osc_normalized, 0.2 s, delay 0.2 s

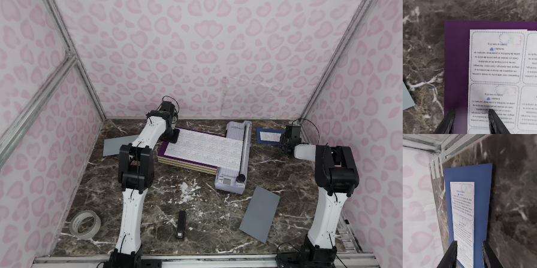R 541 -391 42, 69 -28 -67, -67 9 -73, 30. L 539 198 77, 31 -7 -95, -26 -97 -2, 41. Camera -112 101 889, 65 -5 -76, -5 -100 3

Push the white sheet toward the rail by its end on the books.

[-0.090, 0.058, 0.008, -0.079, 0.007, 0.100, 0.26, 0.000, 0.000, 0.000, 0.000, 0.000, 0.000, 0.12]
